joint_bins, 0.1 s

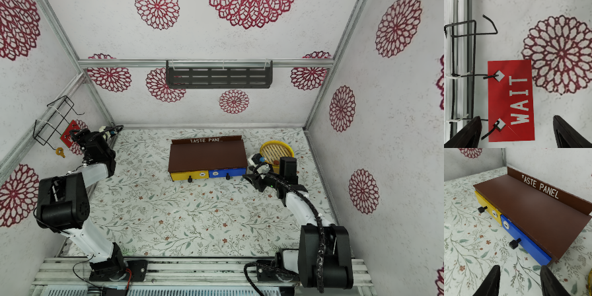R joints -2 74 37 -2 -48 -29, 329 -187 172, 56 72 -40, 79 -61 1, 41. L joints 12 102 58 43 -50 92, 441 526 258, 49 87 -2, -4 0 -100, 78. Camera -139 -87 894, 64 1 -77, 0 -100 -1

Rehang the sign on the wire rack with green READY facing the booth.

128 128 128 128 128 128 115 128 128 128 129 128 128 215
